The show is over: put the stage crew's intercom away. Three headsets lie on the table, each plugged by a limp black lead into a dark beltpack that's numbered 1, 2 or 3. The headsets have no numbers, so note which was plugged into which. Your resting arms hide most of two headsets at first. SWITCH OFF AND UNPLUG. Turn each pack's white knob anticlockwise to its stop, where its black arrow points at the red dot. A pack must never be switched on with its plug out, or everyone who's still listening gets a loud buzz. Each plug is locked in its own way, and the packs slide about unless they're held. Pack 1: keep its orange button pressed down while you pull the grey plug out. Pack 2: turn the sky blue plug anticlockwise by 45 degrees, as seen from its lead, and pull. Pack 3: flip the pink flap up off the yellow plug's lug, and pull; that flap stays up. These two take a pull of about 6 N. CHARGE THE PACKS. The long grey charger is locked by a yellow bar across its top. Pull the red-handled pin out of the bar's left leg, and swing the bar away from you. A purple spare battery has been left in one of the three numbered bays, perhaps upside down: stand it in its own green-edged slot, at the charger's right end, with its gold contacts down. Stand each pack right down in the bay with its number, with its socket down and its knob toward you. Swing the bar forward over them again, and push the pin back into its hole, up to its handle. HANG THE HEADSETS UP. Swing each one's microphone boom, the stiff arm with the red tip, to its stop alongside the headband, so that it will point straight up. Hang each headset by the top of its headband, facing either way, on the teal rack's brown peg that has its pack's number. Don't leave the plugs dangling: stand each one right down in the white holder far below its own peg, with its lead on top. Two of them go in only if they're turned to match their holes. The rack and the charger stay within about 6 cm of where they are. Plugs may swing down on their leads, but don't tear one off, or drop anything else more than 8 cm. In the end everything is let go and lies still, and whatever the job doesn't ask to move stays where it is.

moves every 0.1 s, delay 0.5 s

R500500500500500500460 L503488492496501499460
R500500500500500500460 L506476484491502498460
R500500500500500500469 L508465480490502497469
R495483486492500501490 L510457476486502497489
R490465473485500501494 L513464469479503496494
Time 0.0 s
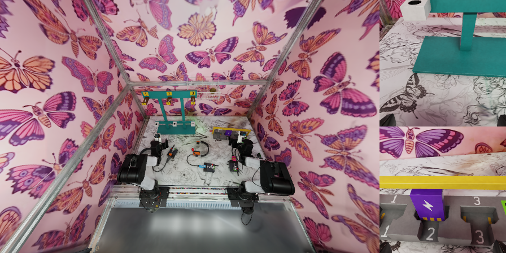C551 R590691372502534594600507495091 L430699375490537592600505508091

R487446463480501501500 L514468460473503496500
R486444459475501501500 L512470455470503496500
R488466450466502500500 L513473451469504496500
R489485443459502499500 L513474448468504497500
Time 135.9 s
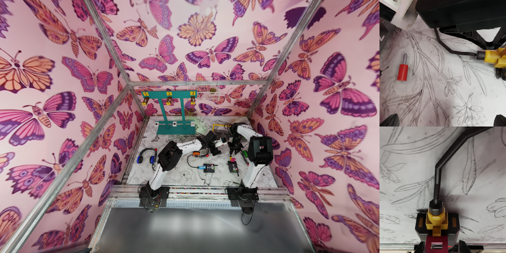C551 R580704339499592460600500497029 L556699352572569510513501401085

R495518494500500501505
R493522494
R492521499503500501500
R492517504504500501500
R494515506504501502500
R495513506504501502500
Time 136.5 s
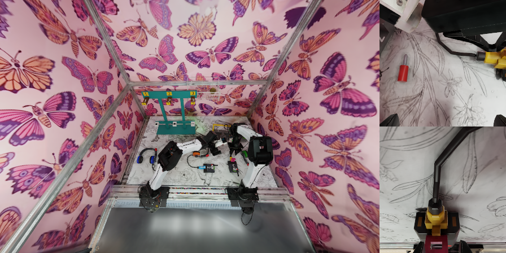C551 R580706337500590457600499497033 L556700352572569510513501401085

R497513504504501502500
R497512503503501501500
R496512503503501501500
R496511504503501502500
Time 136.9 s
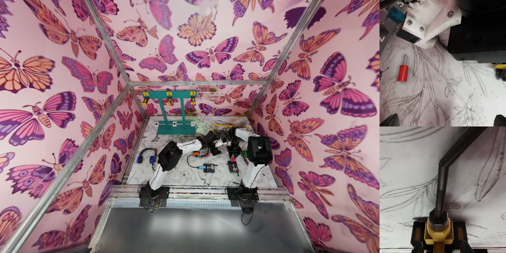C551 R579711334501590456600499498033 L556700352572569510513501401085

R496510504503500502500
R496507505503500502500
R496505506503500502500
R496504506503500502500
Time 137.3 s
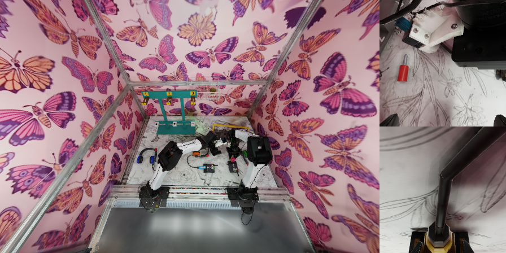C551 R579714333501590456600498498033 L556700352572569510513501401085

R496503506
R496503505
R497502504
R497502503
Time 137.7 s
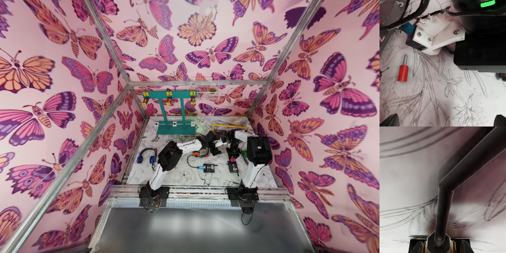C551 R579715333501590457600498498033 L556700352572569510513501401085

R499501502
hold
hold
hold
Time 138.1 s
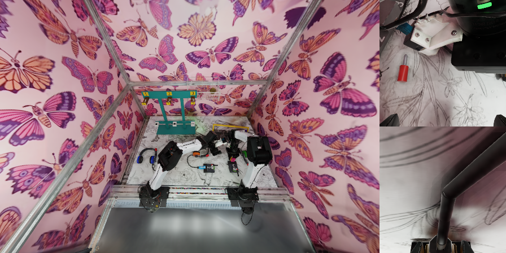C551 R579716334500591459600499498033 L556700352572569510513501401085

hold
R500499500500500500475
R500499500500500500475
R500500500500500500481
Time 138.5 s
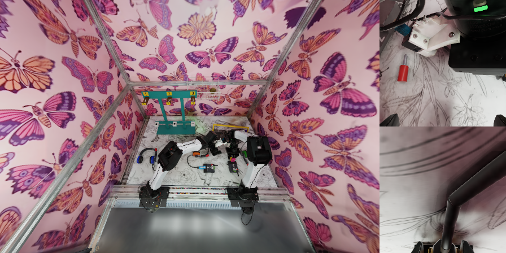C551 R578716334499591459600500498033 L556700352572569510513501401085

R500500500500500500482
R500500500500500500482
R501499504500508500490
R502499508501517500490
R501499512501524500490
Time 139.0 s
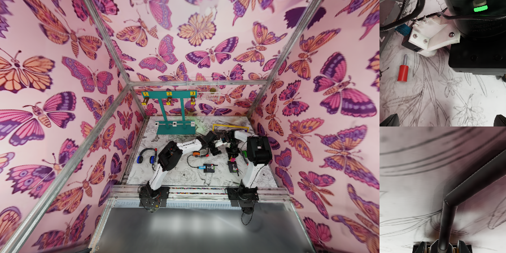C551 R578716334499591459600500498027 L556700352572569510513501401085

R500499515502528500490
R499499517502530500490
R499499519502530500490
R499499520502531500490
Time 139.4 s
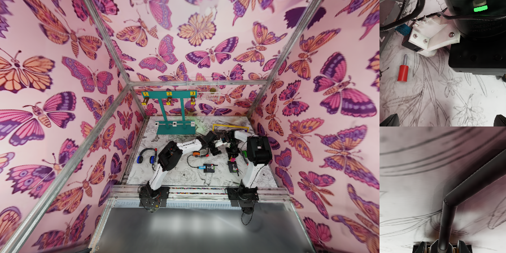C551 R578716334498591459600500495027 L556700352572569510513501401085

R499499521502531500490
R499498521502531499490
R499498522502531499490
R500498522502531499490
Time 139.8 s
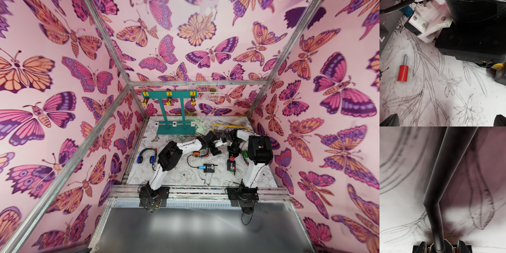C551 R579716337488591460595500469027 L556700352572569510513501401085

R500499522502531499490
R501499522502531499490
R501499523503532499490
R502499524504532499490
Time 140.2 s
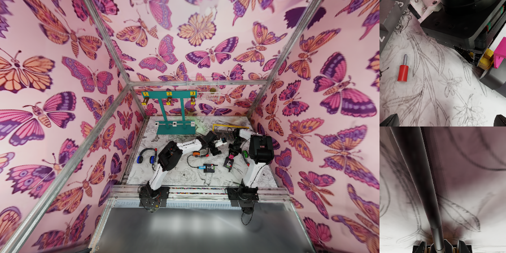C551 R579716341478591465583499444027 L556700352572569510513501401085

R503499525504532498490
R503499525504530498490
R504498524505528498490
R505498523506524498490
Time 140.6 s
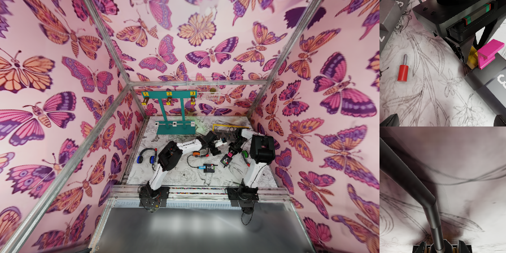C551 R579716344470591471565497424027 L556700352572569510513501401085

R506498523506523498490
R507497524506523498490
R507497523506523498490
R508497520506517497490
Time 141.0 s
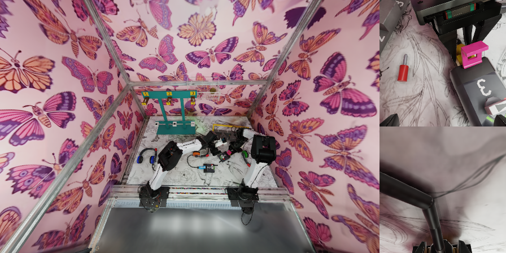C551 R579716348462590478543496410027 L556700352572569510513501401085

R508497516506512497490
R508497514506507497490
R508497513506506497490
R508497512506505496490
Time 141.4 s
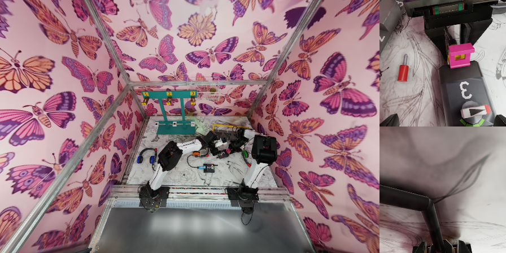C551 R579716351458589485525496403027 L556700352572569510513501401085

R508497511505504496490
R507497509505503497490
R506498505503502497490
R503498502
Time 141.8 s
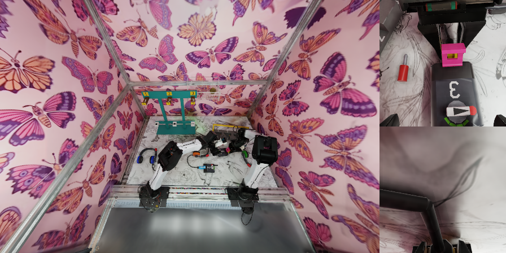C551 R579716352457589488518496402027 L556700352572569510513501401085

hold
R500499498
R499499498
R499499498
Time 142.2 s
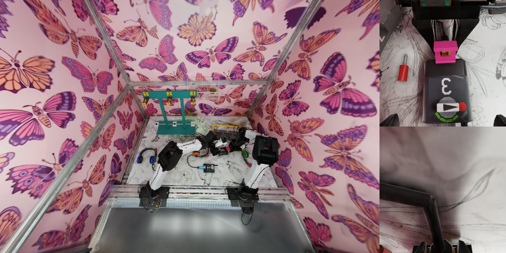C551 R581716355459591494514500401027 L556700352572569510513501401085

R499499498
R499499498
R499499498
R499499498
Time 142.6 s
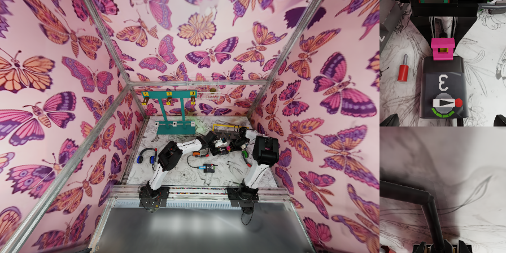C551 R581716355460592495513500401027 L556700352572569510513501401085

R499499498
R498499498
R498499498 L507513501
R499499498 L512524503
R499499498 L515527504500499500500
R499500498 L518522503
L520510504502499497500
L521501505504499495500
L519500505503499495500
L513498504502500496500
L512498504502500496500
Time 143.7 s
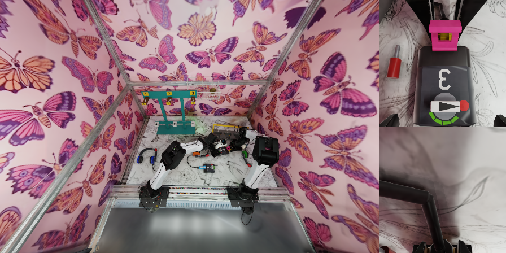C551 R582716355461592495513500401027 L557711352569572508513499401085

L512498503502500496500
L513498503502500496500
L514500503502500497500
L514500502501500497500
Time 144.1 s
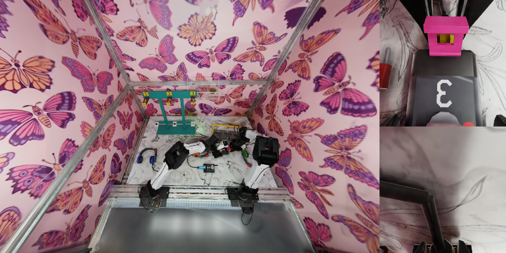C551 R582716355461592494514500401027 L561714352570571510514500401085

L513499501501500497500
L510497501
L508495501
L507495500
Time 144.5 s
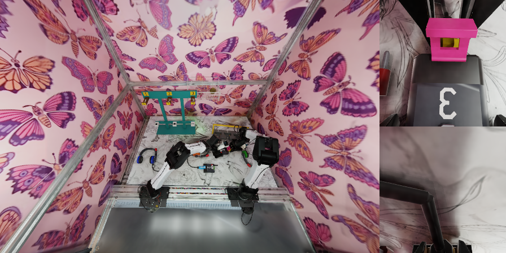C551 R581716355461592494514500401027 L563715353570571510514500401085

L506495500
L506495500
L505496500
L504496501
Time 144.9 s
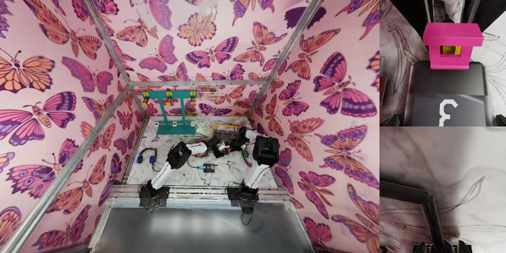C551 R581716355461592494514500401027 L565716353571570510514500401085

L502498501
hold
hold
hold
hold
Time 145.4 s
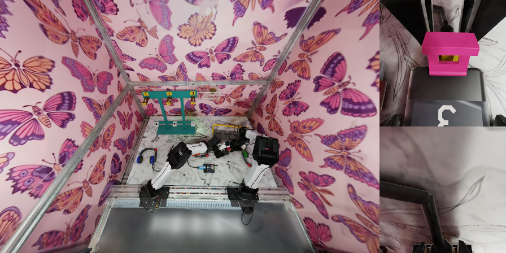C551 R581716355461592494514500401027 L566715353572569510514501401085

L499501500500500501464
L499501499500500501464
L499501500500500501481
L499501500500500501486
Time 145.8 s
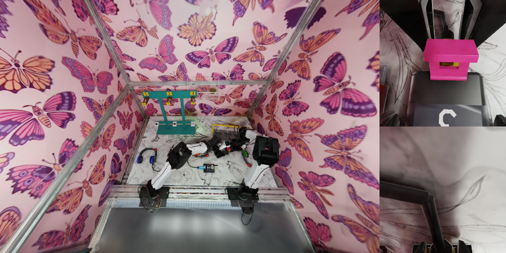C551 R581716355461592494514500401027 L566715353572568511514501401085

L499501499500500501486
L499501499500500501486
R505500502501500498490 L490514499498499505490
R509501504502500496490 L481526497495497510490
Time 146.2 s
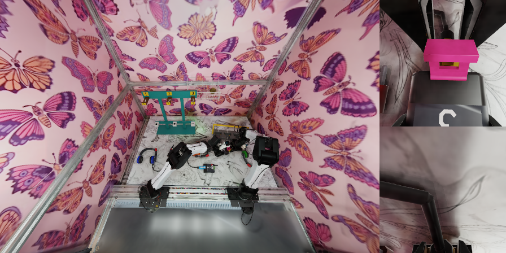C551 R581716355461592494514500401027 L566715353572568511514501401064

R511502505502500495490 L477531496494497512490
R516503507503501493490 L474535496493497513490
R521503510504501491490 L470538494492496515490
R524503512505501489490 L471538493492497515490
R528504513505501488490 L471537493492497515490
R531504515506502486490 L471536494492497514490
R534504516506502485490 L471536494492496514490
R537504518507502483490 L471536494492496514490
R539505519507502482490 L471536494492496514490
R532505518507501484490 L471536494492497514490
R522503515506500489490 L471536494492497514490
R514500511503499496490 L473529493494498511490
R511499509502499500490 L474522493495498509490
R511498508501499501490 L475521493495499508490
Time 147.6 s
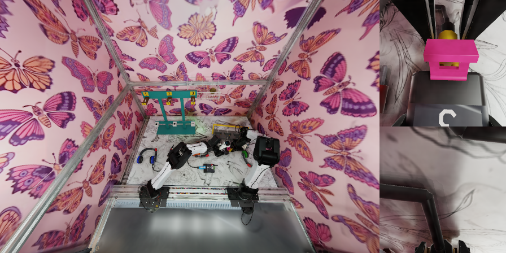C551 R587716356466594496512500401027 L566715353572568511514501401064

R508500505500499503490 L478517493496500507490
R505502502498498503490 L482513493497500505490
R503504501497498504490 L483510493497501504490
R503506500496498504490 L485507494498501503490
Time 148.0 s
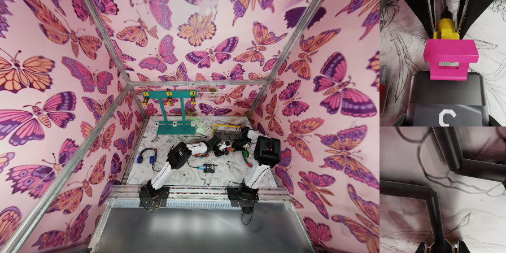C551 R590716357470595498512502401027 L566715353572568511514501401064

R503507500497498503490 L487507494498502503490
R503507500497498503490 L489504494498502502490
R503506500497499503490 L491501494499502501490
R503507501497499503490 L491500494499503501490
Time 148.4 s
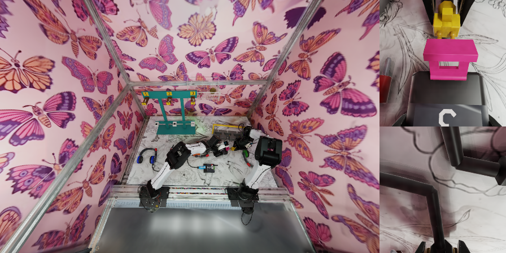C551 R591714357466594498513503401027 L564715353573568512515502401064

R503508501497499501490 L492500494498503502490
R503508502 L493500494498503502490
R504508502 L493500494498503502490
R504508503 L493500494498503502490
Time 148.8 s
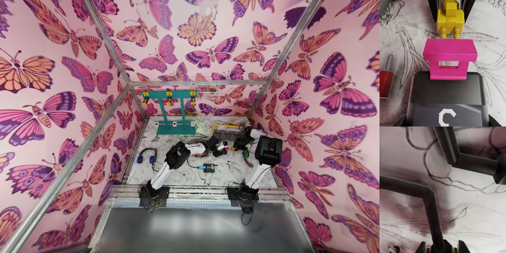C551 R590714356461592497514502401027 L563715353573567513515502401064

R504508503 L493500494498503502490
R504507502 L493500494498502502490
R503505501 L494500494498502502490
R503502501 L496500495
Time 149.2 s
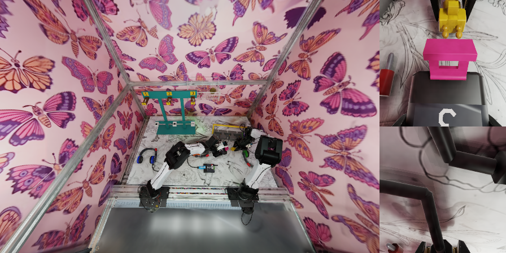C551 R590713356460591496514502401027 L563715353574567513515502401064

R503501501 L498500495
R503501501 L499500495
R502501501 L500500496
L501500497
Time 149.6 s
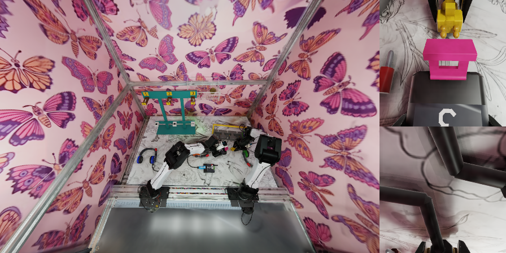C551 R590715356459591494515500401027 L561715353573567512514502401064

L501500497
L501500498
L501500498
L501501498
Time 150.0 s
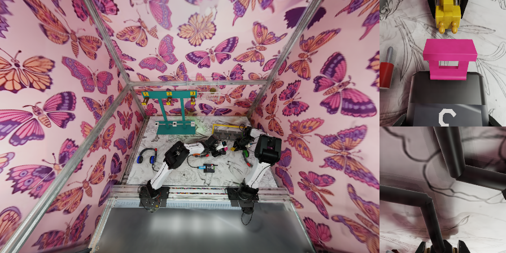C551 R591715356460591494515500401027 L560715353573568511514502401064

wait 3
R500500500500500500514 L500501500500500500520
R500500500500500500510 L500500500500500500520
R500500500500500501508 L503497501501500498515
L506495505502499497500
L506494505503499496500
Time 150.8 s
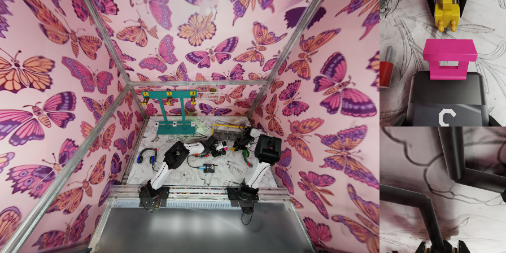C551 R591715356460591494515500401027 L560715353572568511513502401064

L505495505502499497500
L505495505502499497500
L505495505502499497500
L505495504502499497500
